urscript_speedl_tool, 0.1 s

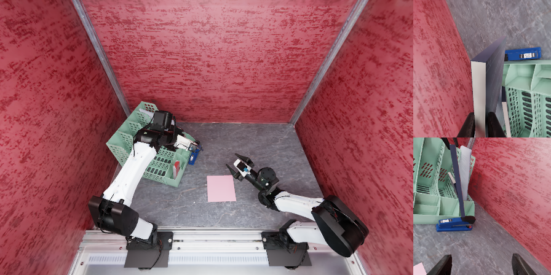R 138 695 428, -68 2 73, 64 -45 62, 61. L -106 610 501, 37 71 60, -37 70 -61, 12. Camera 894, 1 77 64, 100 -1 0

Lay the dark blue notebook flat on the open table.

speedl(in_tool([0.000, 0.000, 0.000, 0.00, 0.00, 0.00]), a=5) # right
rq_move(82) # right
speedl(in_tool([0.202, -0.056, 0.079, -0.18, 0.36, 0.31]), a=5) # left
rq_move(255) # left
